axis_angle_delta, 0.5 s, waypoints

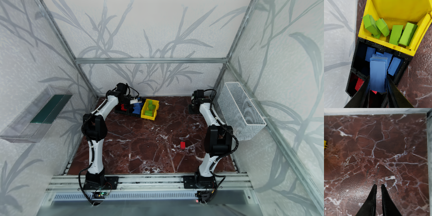R 447 -310 147, 45 -1 -89, 0 -100 1, 8. L 541 160 124, 42 -32 -85, -91 -13 -39, 32. Camera -119 -69 881, 63 -1 -77, -1 -100 0

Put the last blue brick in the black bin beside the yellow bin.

right rotation: -0.06 -0.99 0.15 0.1; gripper: 0.7
left position: -0.2 0.1 -6.5; rotation: 0.18 0.98 0.00 6.8; gripper: 0.8
